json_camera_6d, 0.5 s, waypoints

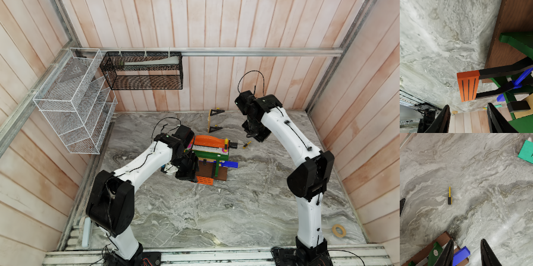R 239 9 884, 27 35 90, 67 60 -43, 32. L -18 169 852, 42 58 69, 16 -80 58, 45. Camera 887, 0 -63 -78
{"right": {"position": [0.239, 0.009, 0.884], "rotation": [0.688, -0.722, 0.073, 0.674, 0.600, -0.431], "gripper": 0.032}, "left": {"position": [-0.018, 0.169, 0.852], "rotation": [-0.892, 0.135, 0.430, 0.157, -0.801, 0.578], "gripper": 0.045}}

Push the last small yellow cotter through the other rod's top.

{"right": {"position": [0.215, 0.045, 1.033], "rotation": [0.707, -0.672, 0.220, 0.682, 0.566, -0.463], "gripper": 0.033}, "left": {"position": [-0.018, 0.169, 0.852], "rotation": [-0.892, 0.135, 0.430, 0.157, -0.801, 0.578], "gripper": 0.045}}
